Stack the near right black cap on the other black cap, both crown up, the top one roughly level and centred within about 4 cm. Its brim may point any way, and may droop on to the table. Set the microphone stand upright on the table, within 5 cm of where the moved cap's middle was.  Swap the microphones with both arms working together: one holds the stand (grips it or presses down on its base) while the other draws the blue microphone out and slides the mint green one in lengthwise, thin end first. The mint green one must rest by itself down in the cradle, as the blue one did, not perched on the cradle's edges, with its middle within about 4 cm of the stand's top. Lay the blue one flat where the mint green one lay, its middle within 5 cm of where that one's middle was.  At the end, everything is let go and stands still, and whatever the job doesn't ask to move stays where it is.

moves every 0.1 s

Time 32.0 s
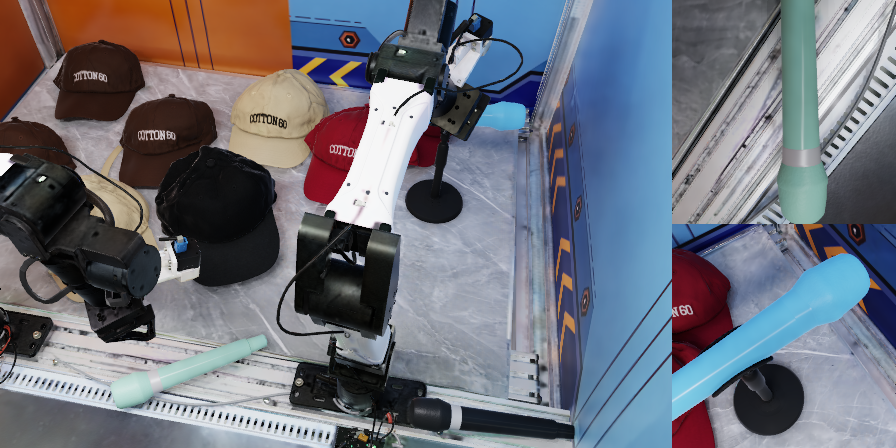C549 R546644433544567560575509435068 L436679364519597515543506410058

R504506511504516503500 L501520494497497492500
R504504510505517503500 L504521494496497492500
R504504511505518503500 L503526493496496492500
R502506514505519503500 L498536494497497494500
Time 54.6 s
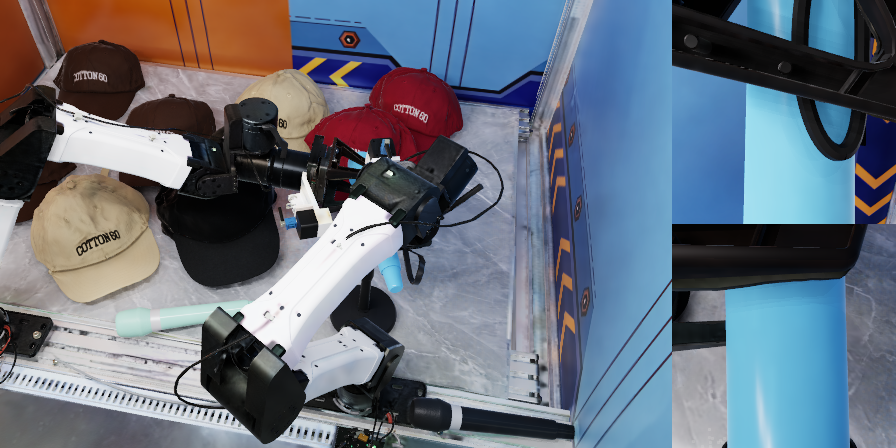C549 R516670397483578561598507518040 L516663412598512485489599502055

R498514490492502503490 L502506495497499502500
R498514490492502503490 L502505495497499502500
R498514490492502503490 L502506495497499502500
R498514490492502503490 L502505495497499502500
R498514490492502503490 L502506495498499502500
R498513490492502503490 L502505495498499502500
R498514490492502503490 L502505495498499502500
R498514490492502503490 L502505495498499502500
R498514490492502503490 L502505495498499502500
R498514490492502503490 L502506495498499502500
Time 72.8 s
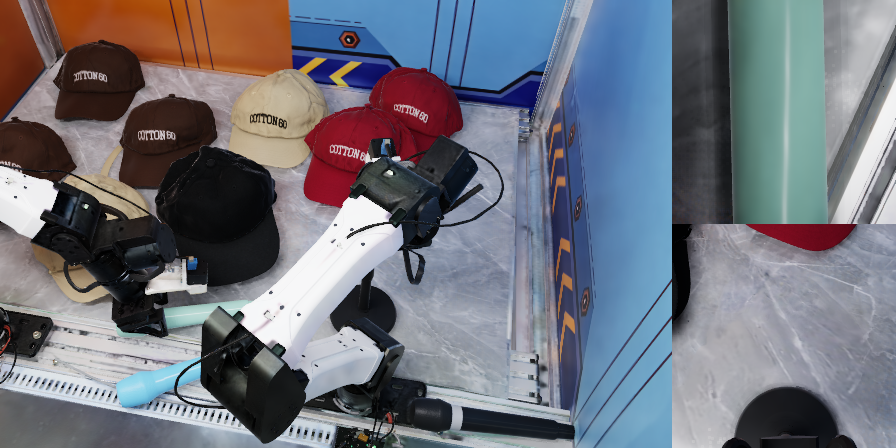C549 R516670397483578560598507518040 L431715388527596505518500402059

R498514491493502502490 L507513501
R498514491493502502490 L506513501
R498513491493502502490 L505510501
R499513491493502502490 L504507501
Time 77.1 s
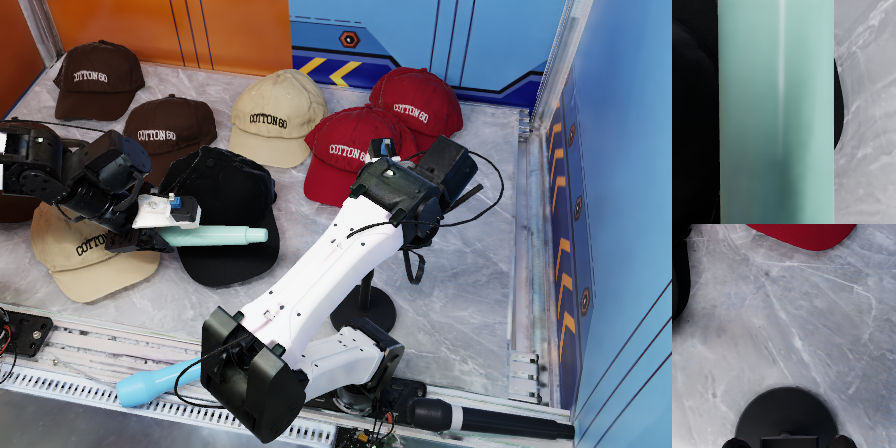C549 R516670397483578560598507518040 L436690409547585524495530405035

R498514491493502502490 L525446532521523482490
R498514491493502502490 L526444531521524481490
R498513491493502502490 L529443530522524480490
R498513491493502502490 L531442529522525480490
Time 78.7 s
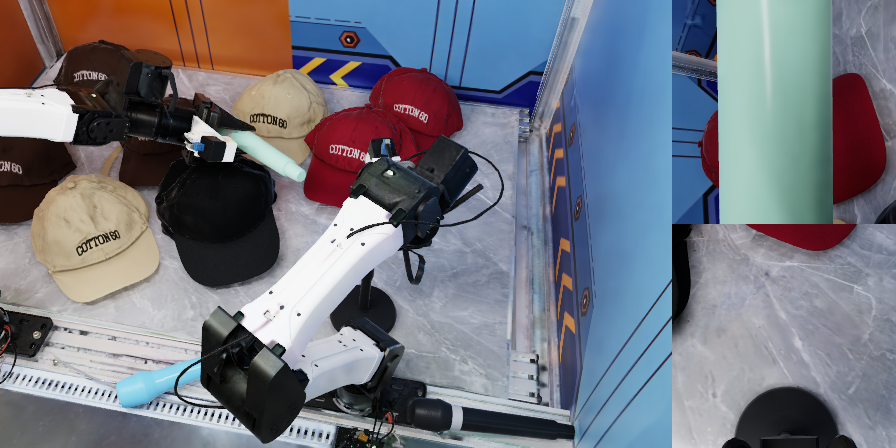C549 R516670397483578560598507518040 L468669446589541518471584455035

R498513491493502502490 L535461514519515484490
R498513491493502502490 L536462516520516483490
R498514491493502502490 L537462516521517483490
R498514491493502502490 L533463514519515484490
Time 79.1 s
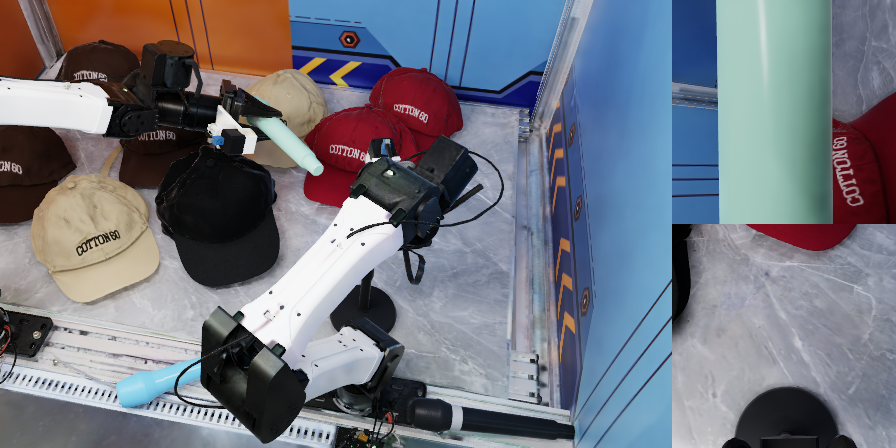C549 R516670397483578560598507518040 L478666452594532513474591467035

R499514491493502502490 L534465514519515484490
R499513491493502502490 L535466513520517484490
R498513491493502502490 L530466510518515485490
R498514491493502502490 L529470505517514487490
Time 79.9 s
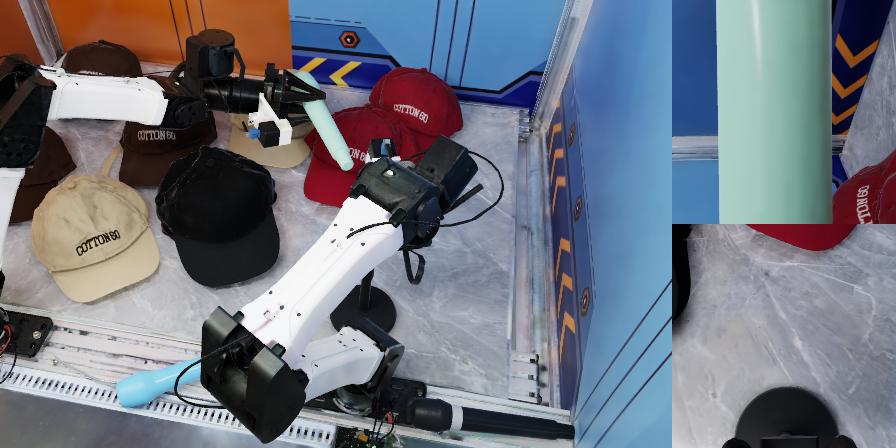C549 R516670397483578560598507518040 L497663459599515499484598491035

R498514491493502502490 L521480474508509493490
R498513491493502502490 L517479480507507493490
R499513491493502502490 L513480485506506494490
R499514491493502502490 L511481487506505494490
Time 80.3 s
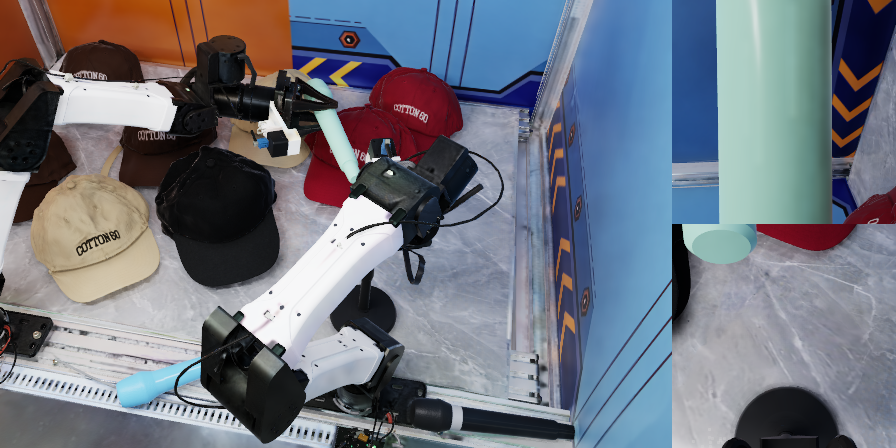C549 R516670397483578560598507518040 L501662453599514495485599494035

R498513491493502502490 L511483488505504494490
R498513491493502502490 L511484487505504494490
R498514491493502502490 L511484488505504494490
R498513491493502502490 L511483489505503494490
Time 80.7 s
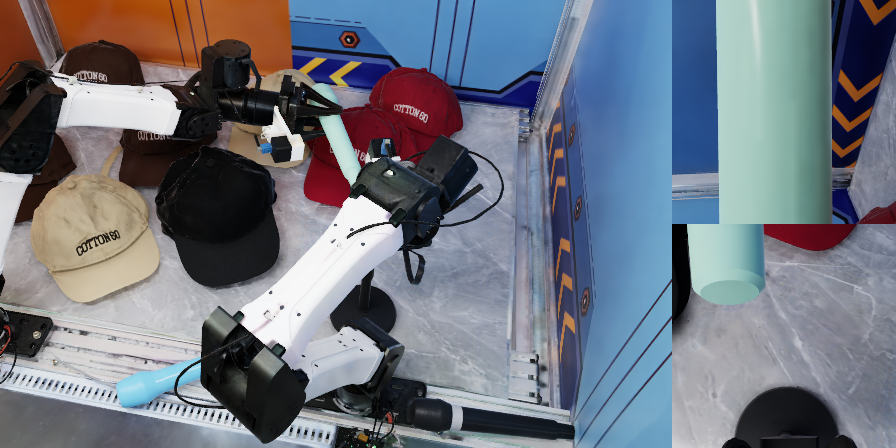C549 R516670397483578560598507518040 L503663450599514493485599494035

R499514491493502502490 L509482492505502494490
R499514491493502502490 L507481495505502494490
R498513491493502502490 L505480496505502494490
R498514491493502502490 L505480497505502494490
R498514491493502502490 L505481497505502494490
R499513491493502502490 L505481497505502494490
R499514491493502502490 L505481497505502494490
R498514491493502502490 L505481497505502494490
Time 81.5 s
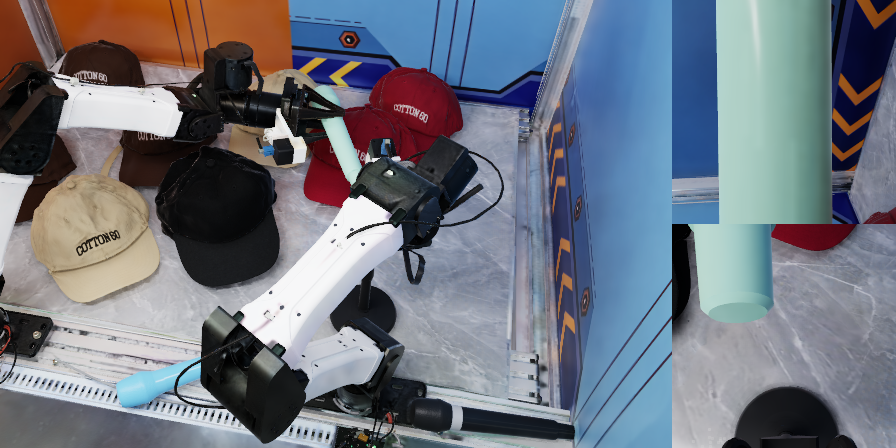C549 R516670397483578560598507518040 L504663450599514492486599495035

R498513491493502502490 L505481497505502494490
R498513491493502502490 L504483497504502495490
R499513491493502502490 L502489496503502497490
R499513491493502502490 L501496497
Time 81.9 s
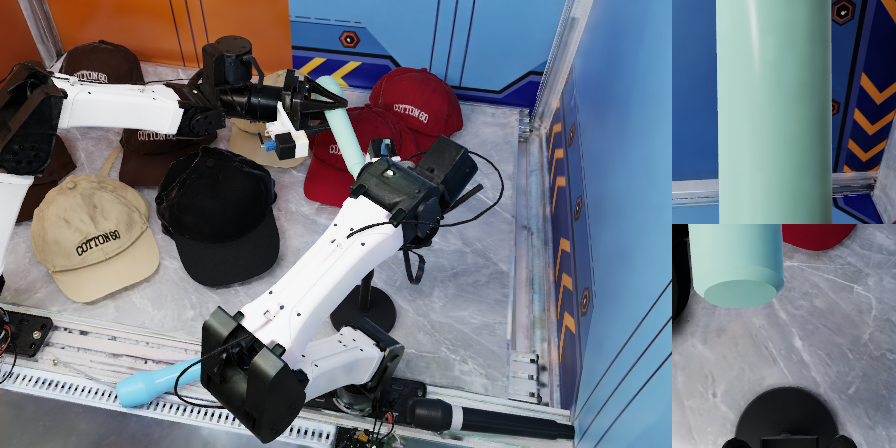C549 R516670397483578560598507518040 L505659450599510492490599498035

R498514491493502502490 L500499497
R498513491493502502490 L500500497
R498514491493502502490 L500500497
R499514491493502502490 L500500497
R499513491493502502490 L500500497
R498513491493502502490 L500500497
R498513491493502502490 L500500497
R498513491493502502490 L500500498
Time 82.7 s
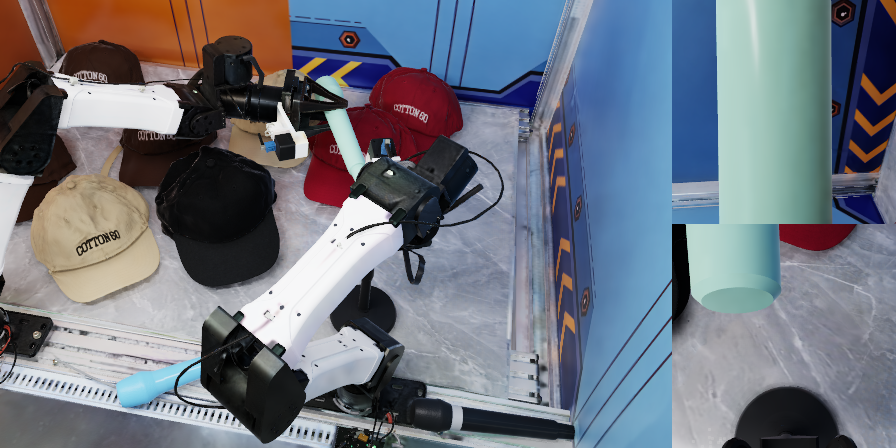C549 R516670397483578560598507518040 L505659449599510492490599499035

R499513491493502502490
R499513491493502502490
R498513491493502502490
R498513491493502502490
R498514491493502502490 L508501487
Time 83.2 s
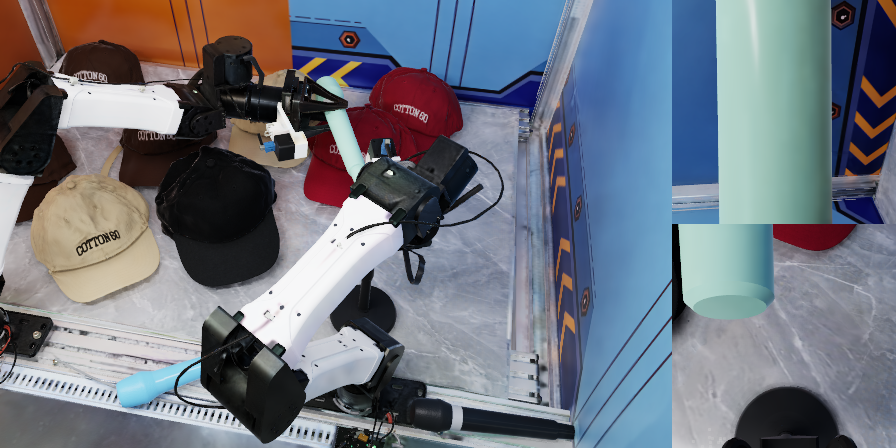C549 R516670397483578560598507518040 L505659449599510491490600499035

R499513491493502502490 L515503475499500501490
R499513491493502502490 L515503476
R498514491493502502490 L514502476499500501490
R498513491493502502490 L511502481499499501490
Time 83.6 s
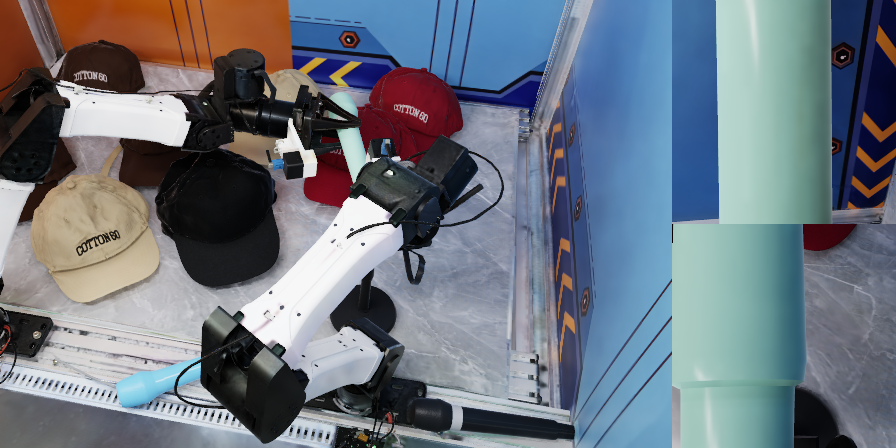C549 R516670397483578560598507518040 L511659437598510485490599500035

R498514491493502502490 L509503485499499502490
R499513491493502502490 L508504486499498502490
R499514491493502502490 L506511488498498505490
R498513491493502502490 L504518491497498508490
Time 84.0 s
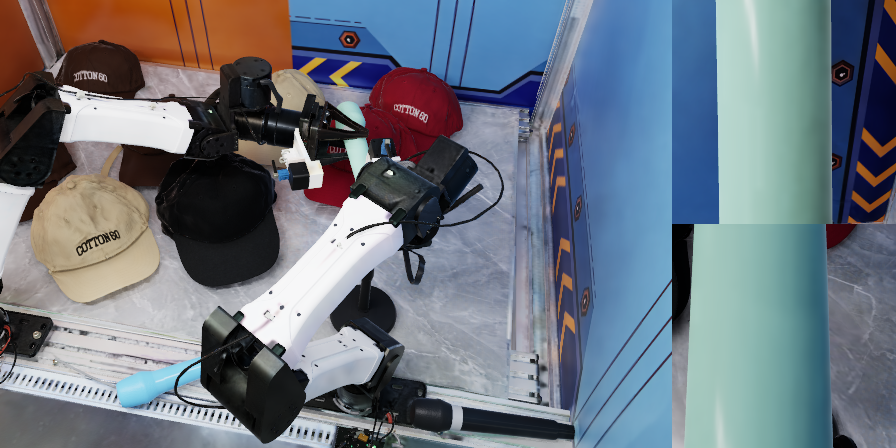C549 R516670397483578560598507518040 L513659431598511484489599500035

R498513491493502502490 L500525496497497512490
R498514491493502502490 L498530500497496514490
R499513491493502502490 L498529499497496513490
R499513491493502502490 L498526496497497512490
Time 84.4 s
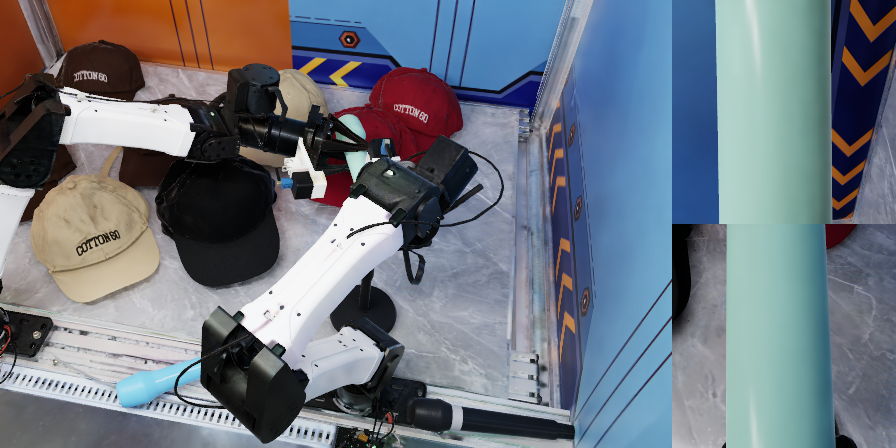C549 R516670397483578560598507518040 L513665430597520485480598498035

R498513491493502502490 L499521489497498508490
R498513491493502502490 L499519483497499506490
R498513491493502502490 L500520470497501506490
R499513491493502502490 L500520460497502506490
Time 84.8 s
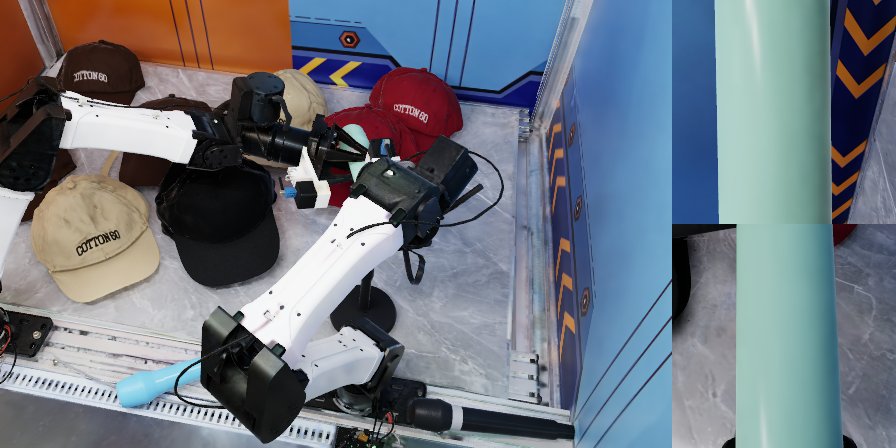C549 R516670397483578560598507518040 L515666426597520484479598496035

R499514491493502503490 L498520467498502507490
R498513491493502503490 L497519464498503507490
R499513491493502503490 L496519461499505507490
R498513491493502502490 L496520458498506507490
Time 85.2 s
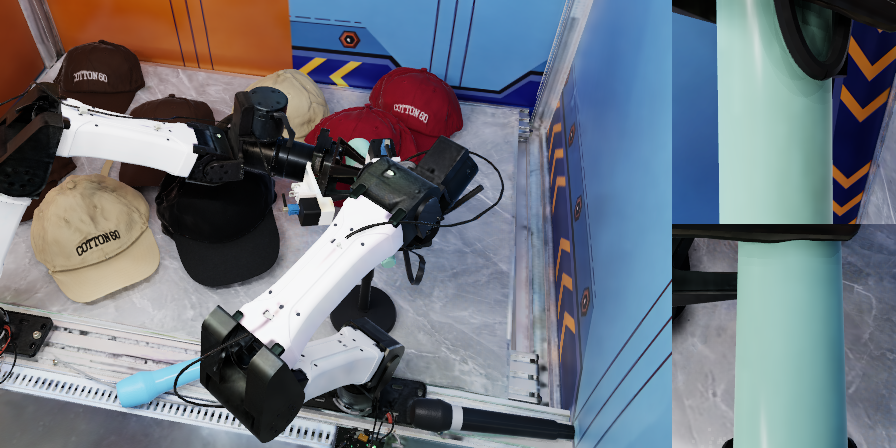C549 R516670397483578560598507518040 L517665416597518482481598496035

R498513491493502502490 L496520453498508508490
R498513492493502502490 L495520452498509508490
R498514492493502502490 L494520451497510508490
R498514492493501502490 L493521452497511508490
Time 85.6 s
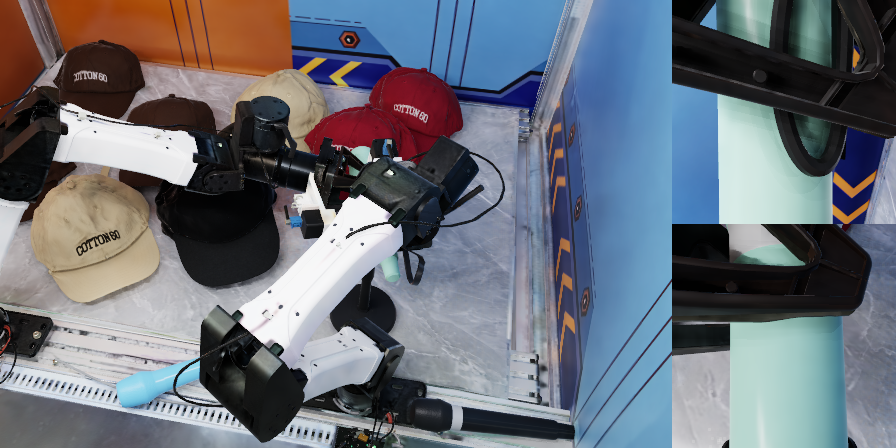C549 R517670397484578560598508516040 L518665411597518482482598499035

R498514492493501502490 L493521452496512509490
R497514492493500502490 L492521453495512509490
R498513492493500502490 L492521453495512509490
R498513492493500502490 L493521451496512509490
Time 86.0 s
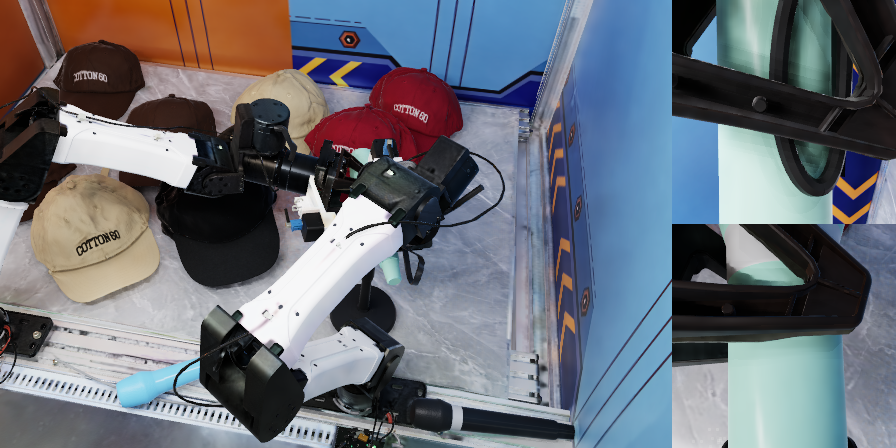C549 R517670397484578560598508516040 L518665411597517483482598499035

R497514492494500502490 L493520448496512509490
R497514493494500502490 L493520447496512508490
R497514493494500502490 L494520446496512508490
R497514493494500502490 L494520446496512508490
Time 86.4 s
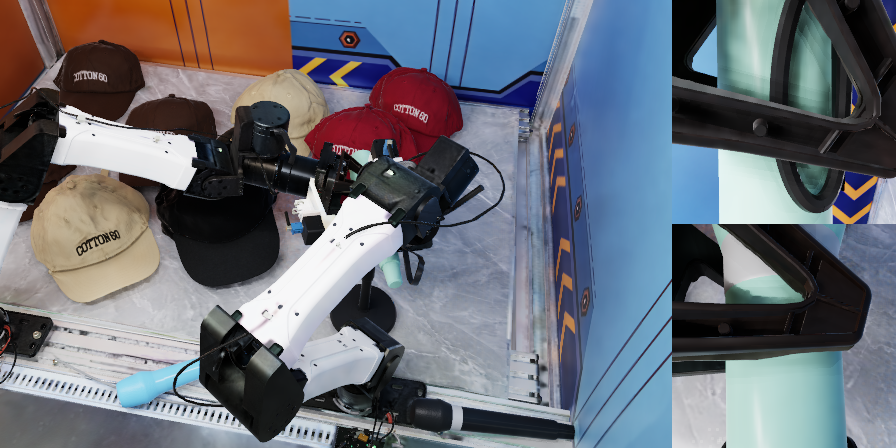C549 R517670397484579560598508516040 L518665409597517483482598499035

R497514493494500502490 L494520447495513508490
R497514493494500502490 L494520447495513508490
R497513493494500502490 L494520448495513508490
R497514493494500502490 L494520448495513508490
R497513493494500502490 L494520448495513508490
R497513493494500502490 L494520449495513508490
R497513493494500502490 L494520449495513508490
R497513493494500502490 L494520449495512508490
R498510495495500502490 L495515462496509506490
R499507497497500501490 L497510475498506504490
R499503498498500501490 L498505487499503502490
R500500500500500500490 L500500499500500500490
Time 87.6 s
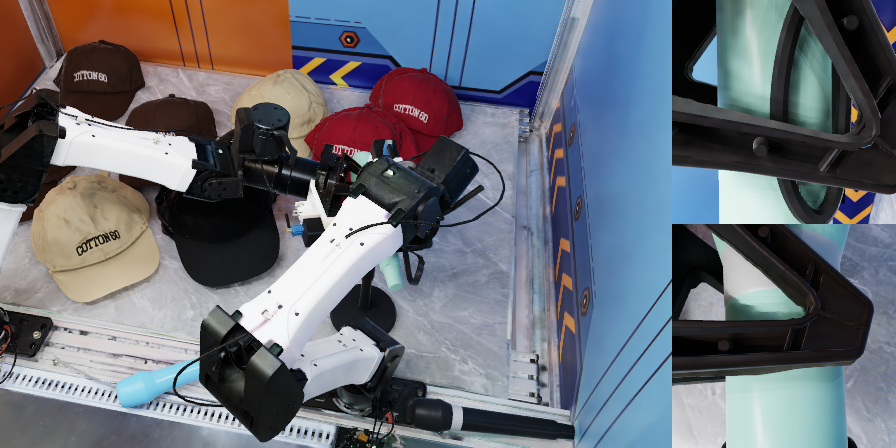C549 R517670396484579560598508516040 L519665409597517483482598500035

L500500498500501500514
L500501497500501500511
L500500497500501500509
L500501498
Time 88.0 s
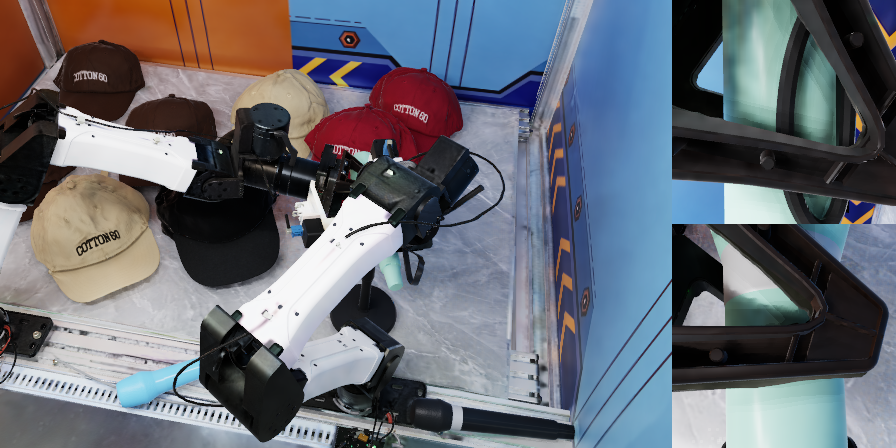C549 R517670396484579560598508516040 L519665408597517482483599500045

hold
hold
L499502500500500501510
L499502500500500501510
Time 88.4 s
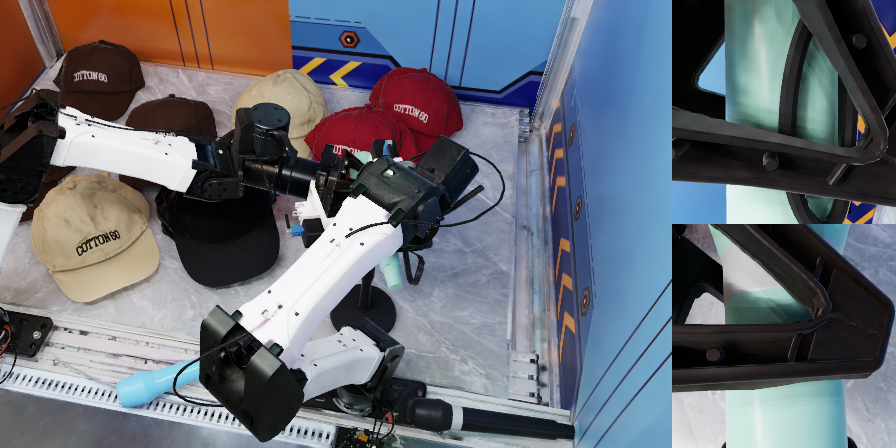C549 R517670396484579560598508516040 L519664408597517482483599500049

L499502500500500501506
L499502500
L499502500
L499502500
R500500500500500500514 L492501502
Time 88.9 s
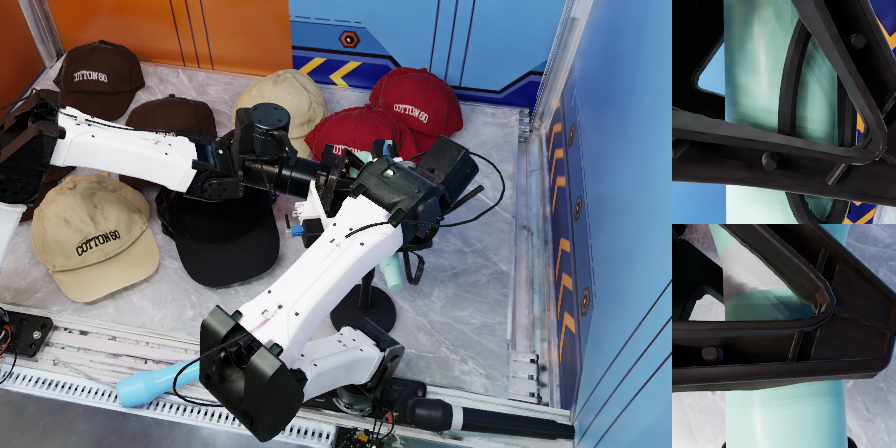C549 R517671396484579559598508516040 L519664408597517482483599500055

R500500500500500500511 L486500504
R500500500500500500524 L472498508
R501498503502500499515 L460490510
R501493505504500499509 L453481517
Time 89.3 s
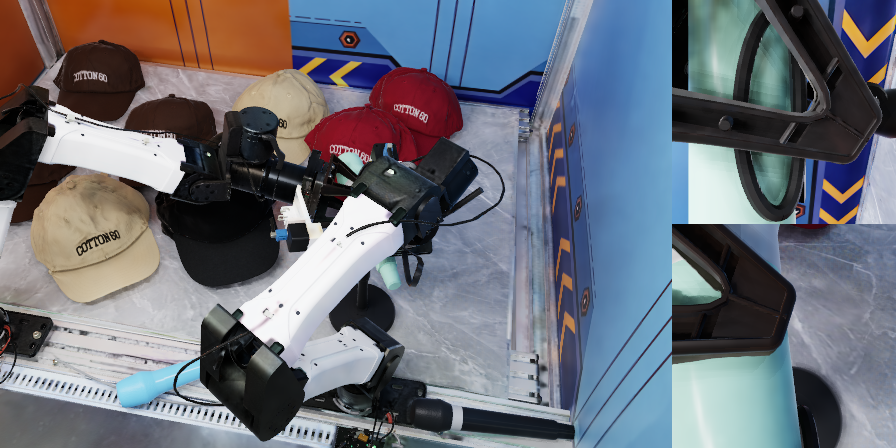C549 R517672395484581557599509514064 L514668407596520481480598500055

R501488506504500499500 L453480522
R501486507505500499500 L461482521501499497500
R501479508506500498500 L461484520501500497500
R500475509506501498500 L460484519501501497500
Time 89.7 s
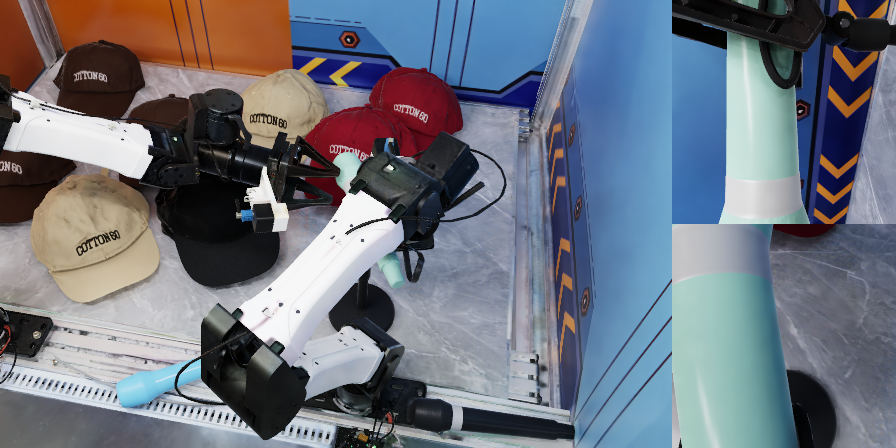C549 R517669396486580558599508514064 L500665415596520482480598499055

R499472509506501498500 L458484520
R500468510507502498500 L469485515501501497500
R501467510507503499500 L482488506
R500469509507503499500 L491493499
